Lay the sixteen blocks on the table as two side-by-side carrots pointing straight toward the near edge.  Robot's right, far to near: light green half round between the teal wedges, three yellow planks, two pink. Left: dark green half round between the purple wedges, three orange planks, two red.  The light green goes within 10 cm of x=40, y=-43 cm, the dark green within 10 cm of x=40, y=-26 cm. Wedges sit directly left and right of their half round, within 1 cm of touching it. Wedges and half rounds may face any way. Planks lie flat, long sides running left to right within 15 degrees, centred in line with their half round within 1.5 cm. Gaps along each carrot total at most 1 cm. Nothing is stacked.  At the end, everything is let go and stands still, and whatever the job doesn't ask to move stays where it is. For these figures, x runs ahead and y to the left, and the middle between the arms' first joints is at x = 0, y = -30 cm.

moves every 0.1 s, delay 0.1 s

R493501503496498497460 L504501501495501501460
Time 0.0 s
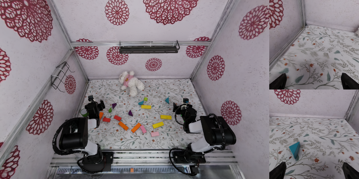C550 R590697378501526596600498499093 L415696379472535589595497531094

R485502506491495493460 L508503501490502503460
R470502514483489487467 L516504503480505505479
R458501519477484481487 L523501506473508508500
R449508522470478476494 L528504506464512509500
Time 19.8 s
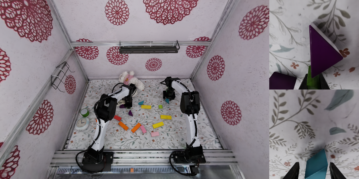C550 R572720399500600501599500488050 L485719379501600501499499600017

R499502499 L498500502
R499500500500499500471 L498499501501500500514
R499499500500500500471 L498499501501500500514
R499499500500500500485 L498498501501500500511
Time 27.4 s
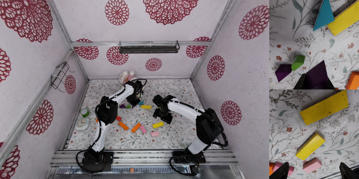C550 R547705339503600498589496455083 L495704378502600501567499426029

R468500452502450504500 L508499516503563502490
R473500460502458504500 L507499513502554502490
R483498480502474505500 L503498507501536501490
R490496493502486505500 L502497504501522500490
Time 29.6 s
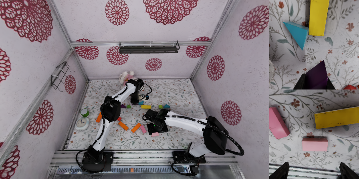C550 R535709320500600501599500514083 L498707384501600501501501400029

R497538503 L496536500498499502490
R495529504 L493530500
R494516504 L494518501
R496509503 L497509504
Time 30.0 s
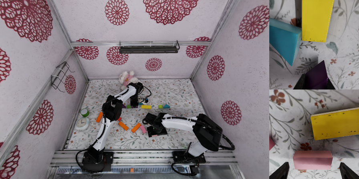C550 R536719320501600500599499514083 L496717383498600497502497400029

R498506502 L500502504
R501506500 L500502502
R502506499 L500502501
R503506498
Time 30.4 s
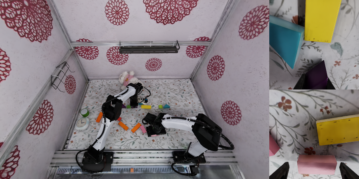C550 R534720321498600502599501514083 L496718384499600498502498400029

R503505498 L499502499
R503503498 L499501499
R501501499499500500468 L499500499500500500514
R501501500499500500468 L499499500500500500513
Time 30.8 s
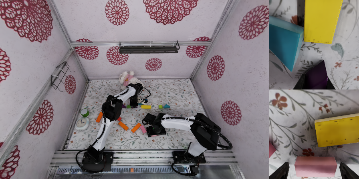C550 R535721321500600501599500514076 L496719384499600498502498400030

R501500500500500500483 L499499500500500500510
R501500500500500500494 L500497501
R501500500500500500494 L500497501
R501500500500500500494 L500497501
R501485500500500500504 L500482501
R500470500 L500467501502500500500
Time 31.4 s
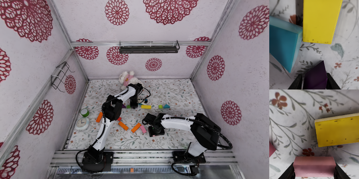C550 R535721320500600501599500514059 L496720384499600498502498400041

R500451500 L500449501505500498500
R497434502 L499437500508500496500
R503444503 L499444488506496496512
R512462502500502500500 L501456480504492497512
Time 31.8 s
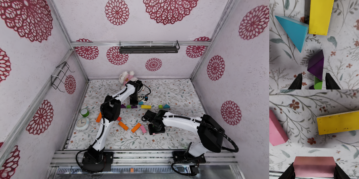C550 R533709321498600502599501514059 L496708385501600502502502400044

R525484502498503497500 L502478458499483499506
R529493506498504497500 L502497440495475500500
R532495511500504499500 L507505424494468500500
R535496513500504500500 L512502422498462499500
